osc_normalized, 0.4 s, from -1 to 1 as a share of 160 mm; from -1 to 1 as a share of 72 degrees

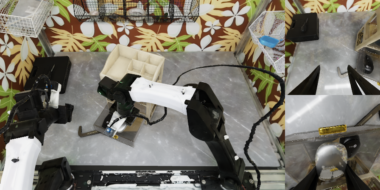R 230 93 80, 9 12 -99, 50 86 14, 55. L 240 325 157, 75 -4 -66, -7 -100 -2, 67. Camera -149 17 761, 60 0 -80, 0 -100 0

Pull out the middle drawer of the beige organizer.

[-0.257, -0.176, 0.280, -0.022, 0.018, 0.026, 0.71, 0.042, -0.533, -0.024, 0.007, -0.045, -0.152, -0.43]
